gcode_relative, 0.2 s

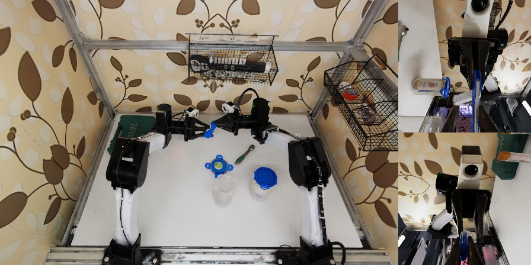R 461 1 229, -9 100 -1, -1 -1 -100, 8. L 436 42 220, -6 -100 -2, 4 -2 100, 25. Camera -134 67 885, 64 1 -77, 1 -100 0

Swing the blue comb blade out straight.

T1 G91 G1 X0.0 Y0.0 Z-0.3 A0.0 B0.0 C0.0 S0.0
T2 G91 G1 X0.2 Y-0.1 Z-0.6 A0.0 B0.0 C0.0 S24.3
